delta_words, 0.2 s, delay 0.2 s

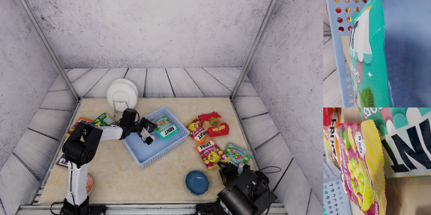R 302 857 340, -32 51 80, 18 86 -47, 46. L -48 813 564, 83 47 31, -42 88 -21, 16. Camera 893, -1 75 66, 100 1 0

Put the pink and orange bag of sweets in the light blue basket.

R left 11 down 12 away 19 ccw 1 open 1 L right 7 down 27 away 16 tipaway 2 cw 1 tipright 2 close 16
